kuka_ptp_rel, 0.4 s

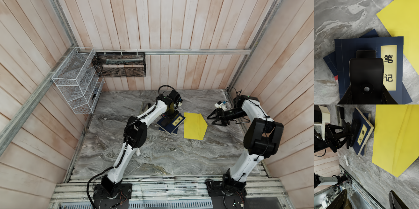R joints -16 107 87 -79 -48 -13, 339 -274 153, 10 75 -65, -9 -64 -76, 64. L joints -37 142 132 -59 2 7, 444 -48 67, 26 -25 -93, -71 -70 -2, 32. Camera -126 63 876, 64 -1 -77, -2 -100 -1

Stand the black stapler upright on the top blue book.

R: PTP_REL {A1 0.00, A2 0.00, A3 0.00, A4 -0.08, A5 0.00, A6 0.00}
R: GRIP(63.8)
L: PTP_REL {A1 0.00, A2 -0.21, A3 -2.74, A4 2.76, A5 0.05, A6 0.19}
L: GRIP(22.0)
